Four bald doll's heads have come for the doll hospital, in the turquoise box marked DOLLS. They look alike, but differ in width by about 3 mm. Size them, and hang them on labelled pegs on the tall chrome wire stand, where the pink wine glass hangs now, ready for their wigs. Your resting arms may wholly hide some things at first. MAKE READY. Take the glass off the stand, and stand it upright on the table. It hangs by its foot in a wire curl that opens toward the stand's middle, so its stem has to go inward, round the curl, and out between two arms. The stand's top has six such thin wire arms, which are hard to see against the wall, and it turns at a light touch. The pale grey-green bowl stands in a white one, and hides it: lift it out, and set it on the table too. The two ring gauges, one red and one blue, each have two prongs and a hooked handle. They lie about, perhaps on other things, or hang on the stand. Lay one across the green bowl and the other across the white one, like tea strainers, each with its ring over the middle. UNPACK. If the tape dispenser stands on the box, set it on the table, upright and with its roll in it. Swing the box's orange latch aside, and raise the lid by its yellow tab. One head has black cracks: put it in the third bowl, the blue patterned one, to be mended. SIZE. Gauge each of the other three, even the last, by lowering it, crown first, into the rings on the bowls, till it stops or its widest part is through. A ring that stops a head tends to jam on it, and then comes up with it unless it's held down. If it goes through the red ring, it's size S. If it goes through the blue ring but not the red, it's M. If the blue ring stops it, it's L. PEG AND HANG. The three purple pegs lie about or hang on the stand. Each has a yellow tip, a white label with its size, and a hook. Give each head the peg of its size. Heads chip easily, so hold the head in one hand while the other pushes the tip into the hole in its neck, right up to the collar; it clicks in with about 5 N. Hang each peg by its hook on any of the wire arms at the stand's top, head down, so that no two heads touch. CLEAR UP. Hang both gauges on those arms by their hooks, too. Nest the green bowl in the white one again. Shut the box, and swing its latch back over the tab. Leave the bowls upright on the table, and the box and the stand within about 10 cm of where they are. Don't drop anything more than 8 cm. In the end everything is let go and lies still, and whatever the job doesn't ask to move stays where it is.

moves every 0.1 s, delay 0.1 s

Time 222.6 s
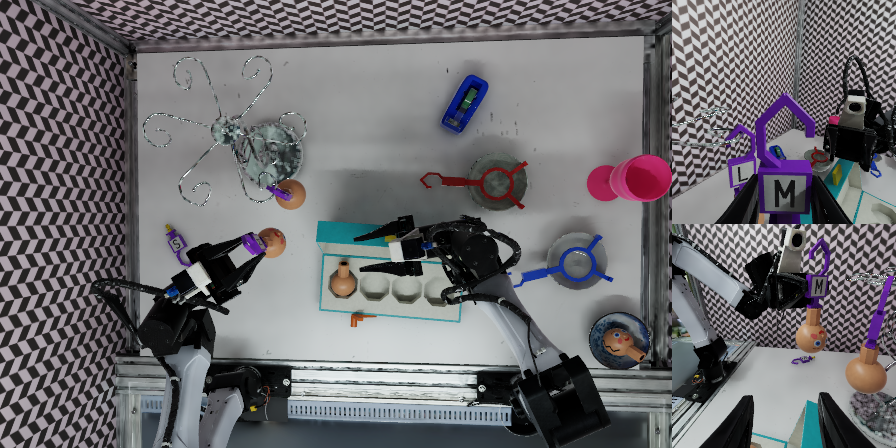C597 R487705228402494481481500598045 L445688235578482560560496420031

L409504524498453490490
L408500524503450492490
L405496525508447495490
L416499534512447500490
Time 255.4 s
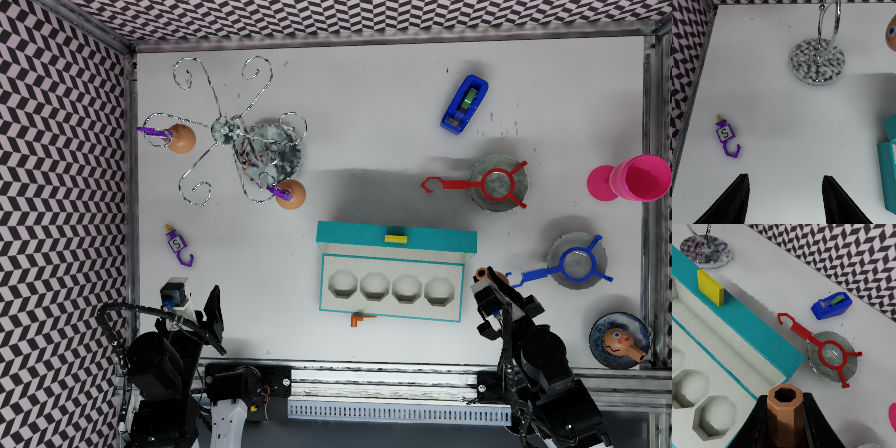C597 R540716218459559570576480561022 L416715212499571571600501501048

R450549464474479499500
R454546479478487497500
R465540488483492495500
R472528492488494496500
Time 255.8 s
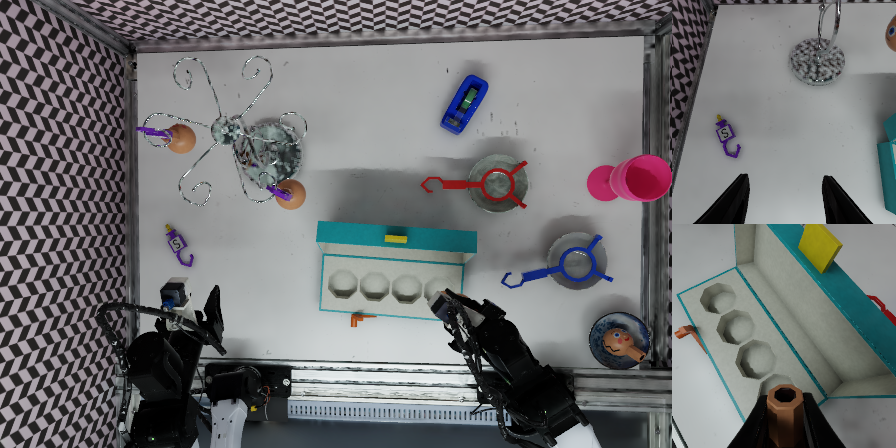C597 R524729207448574542558495581022 L416715212499571571600501501048

R484511497495498499500
R491503500
R495499501
R496499502
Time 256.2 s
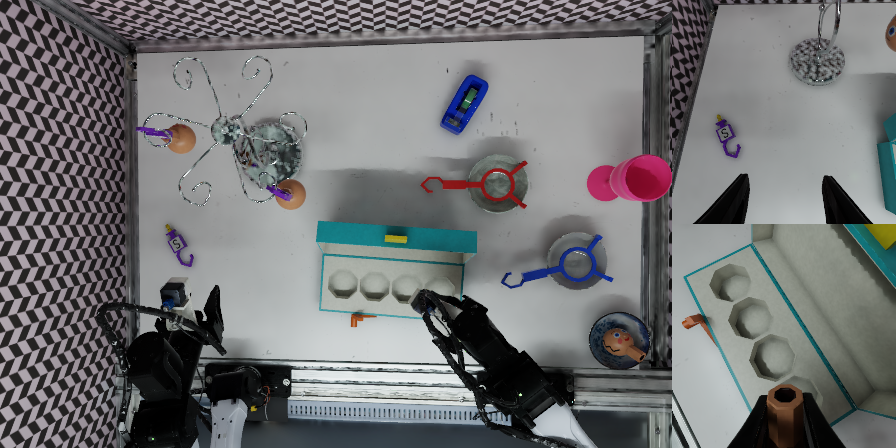C597 R520735205449578535555499584022 L416715212499571571600501501048

R496499501
R496499501
R497500501
R499501501
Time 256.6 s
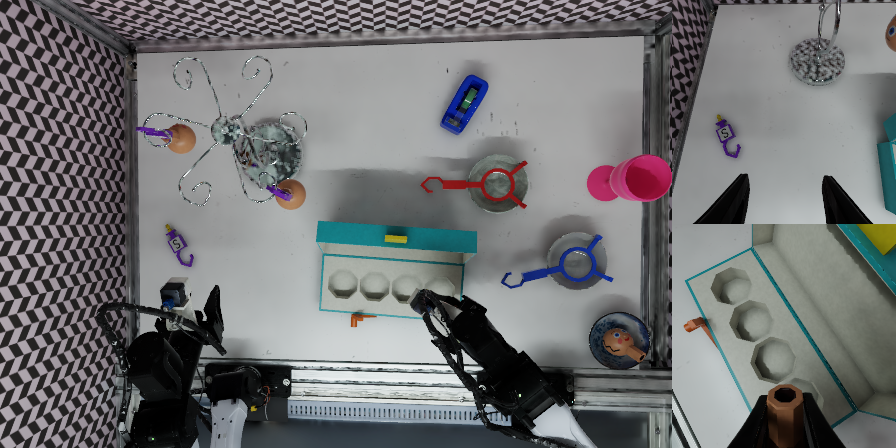C597 R519734205448578535555499583022 L416715212499571571600501501048

hold
hold
hold
R496506509502499501500
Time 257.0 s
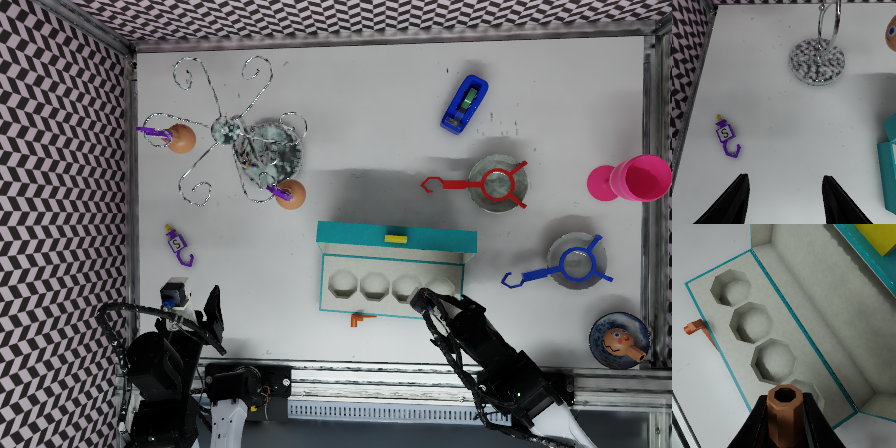C597 R519734205448578535556500583022 L416715212499571571600501501048

R493511518504499503500
R494520520504499503500
R499528517502500502500
R502530508
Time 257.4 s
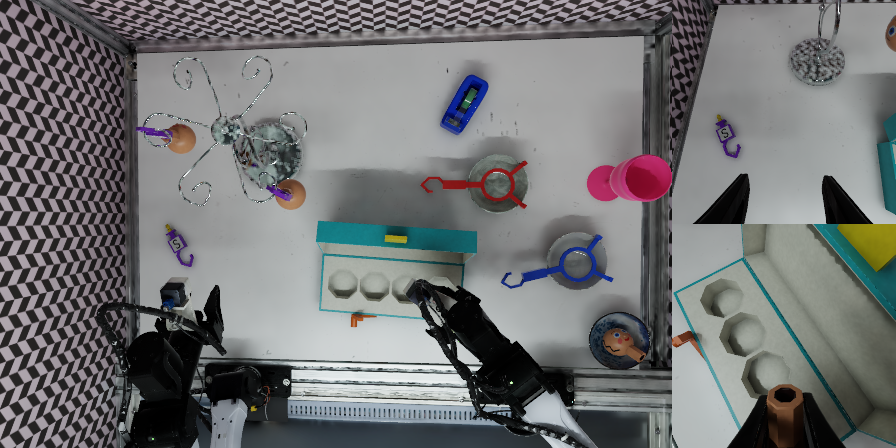C597 R517738210447576538557499582022 L416715212499571571600501501048

R502527503500499500500
R501523500
R501522500
R501524499
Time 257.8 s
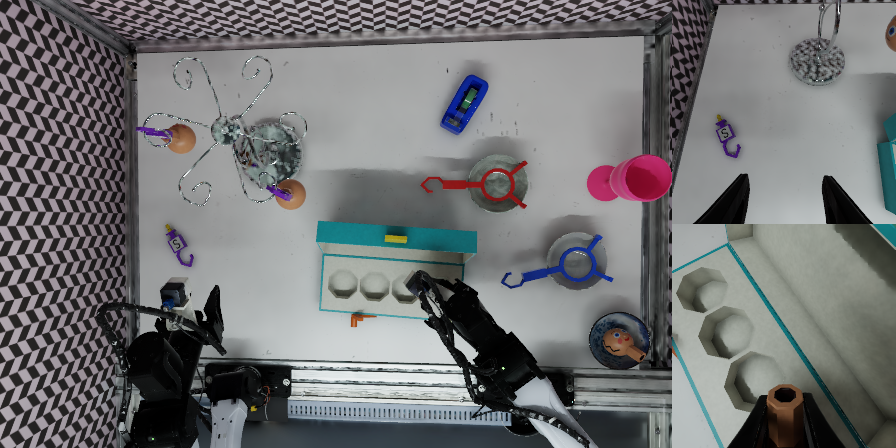C597 R517745212448576538558499581022 L416715212499571571600501501048

R502525498
R504526495498498499500
R506527493497498498500
R506521493497498498500
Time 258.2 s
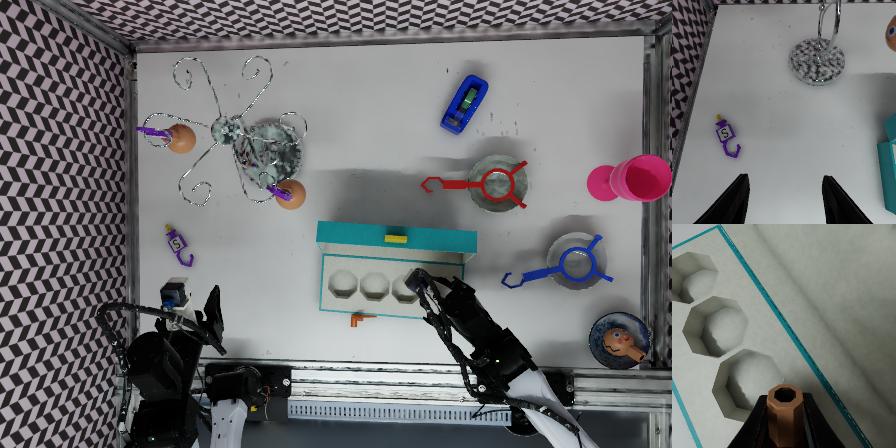C597 R517750212448577538558499581022 L416715212499571571600501501048

R506520493497498498500
R506520493497498498500
R506520493497498498500
R506520493497498498500
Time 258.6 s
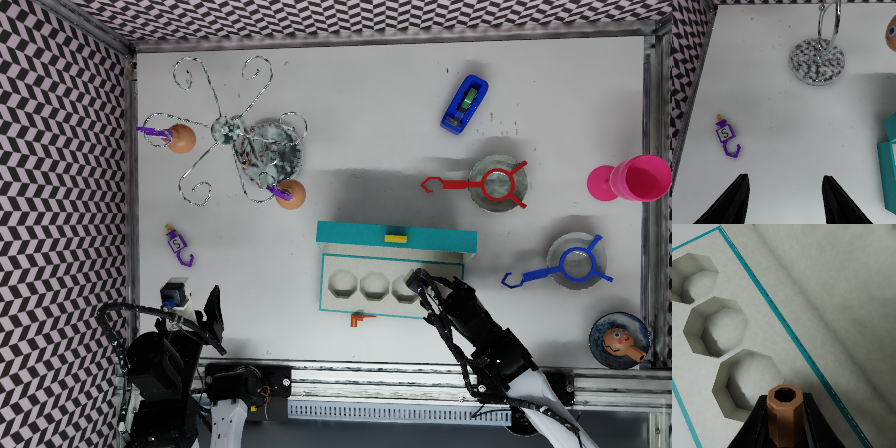C597 R517750212447576538558499581022 L416715212499571571600501501048

R506520493497498497500
R506520493496498497500
R506520493496498497500
R506520493496498497500
R506520493496498497500
R506520493497498497500
R506520493497498497500
R506520493497498497500
R500500500500500500500
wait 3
R505503497498499498500
R508505493496498496500
R507504494497498496500
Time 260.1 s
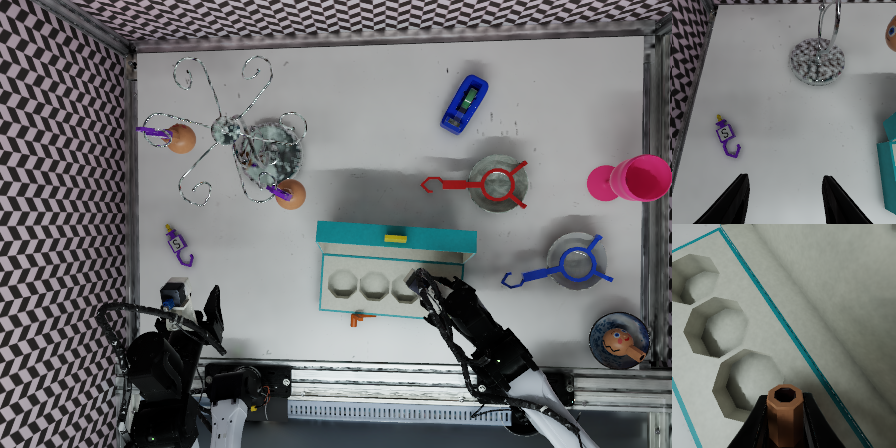C597 R517750212447576538558500581022 L415715212499571571600501501048

R507504495498497497500
R505505498
R503506500500498499500
R502508499
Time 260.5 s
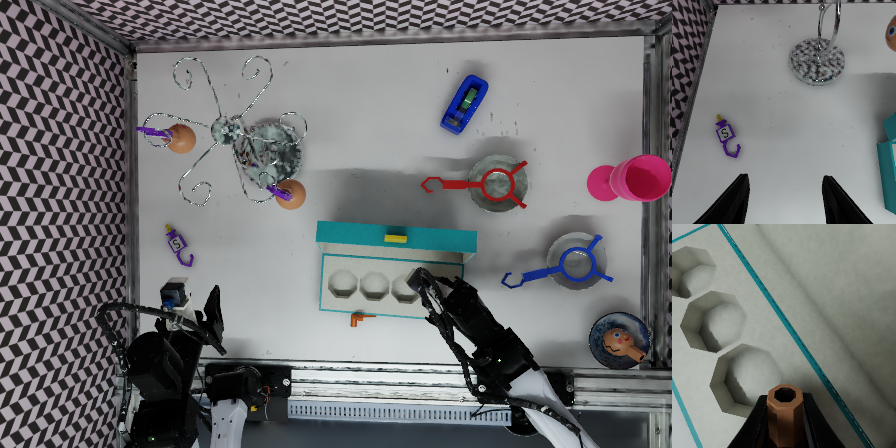C597 R518751212448577537558499582022 L415715212499571571600501501048

R501510498
R503513496499498499500
R505517493497498499500
R505516493497498499500
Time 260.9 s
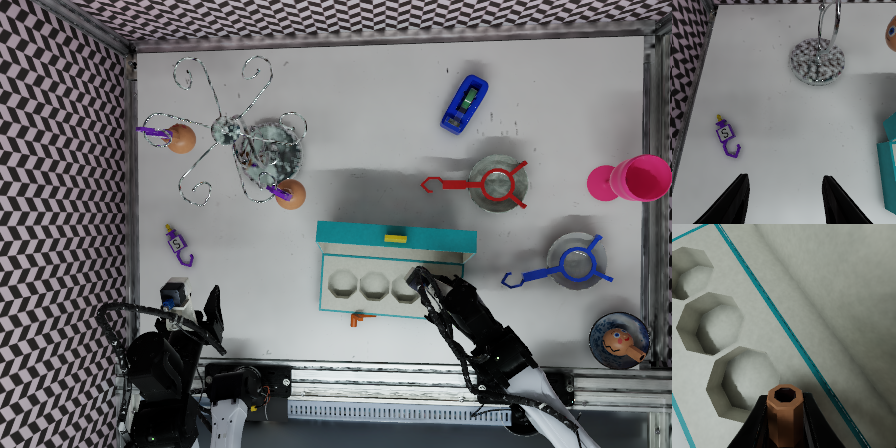C597 R518751213448577538558499582022 L415715212499571571600501501048

R505516492497498498500
R505516493498498498500
R505516493498498498500
R505516492498498498500
R505516493498498498500
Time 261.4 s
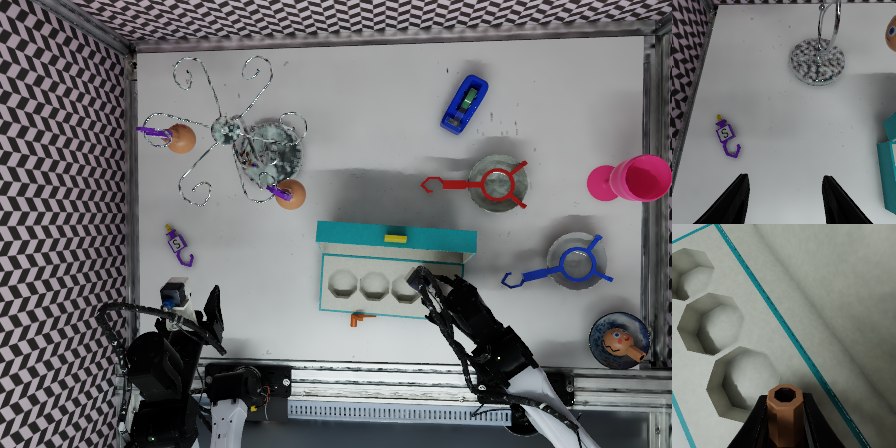C597 R518751213448576538558499582022 L415715212499571571600501501048

R505516493497498498500
R505517493497498497500
R505516493497498497500
R505516493497498497500
R505516493497498497500
R505516493497498497500
R505516493497498497500
R506515491496499496500
R508514489494499494500
R506512492495499494500
R505508495496499495500
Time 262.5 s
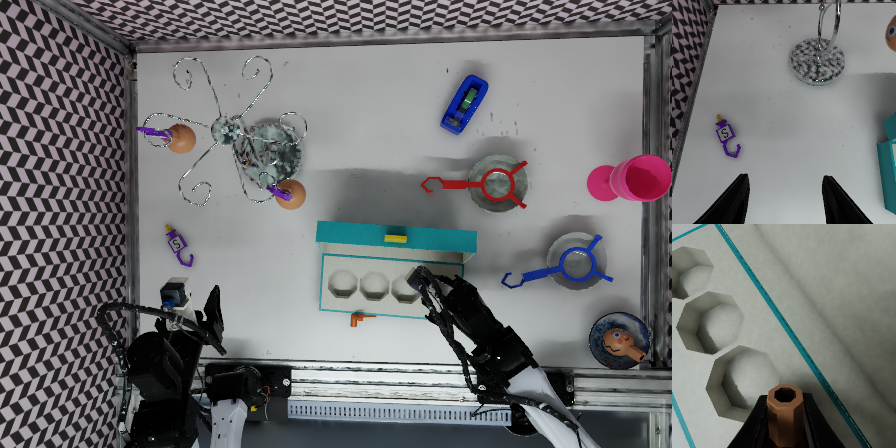C597 R518752212448577537558500582022 L415715212499571571600501501048

R503507497498499497500
R502507497
R502508496498498498500
R502507496
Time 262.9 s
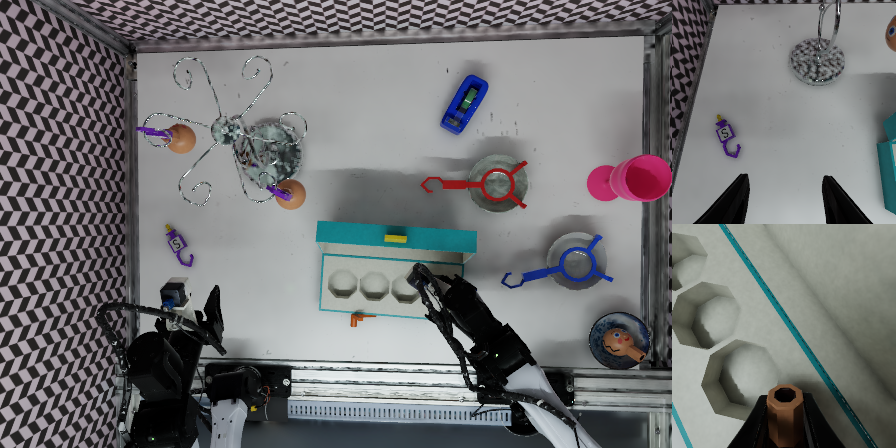C597 R519754212450579535558500581022 L415715212499571571600501501048

R502506496
R502505496
R502504496
R502504496
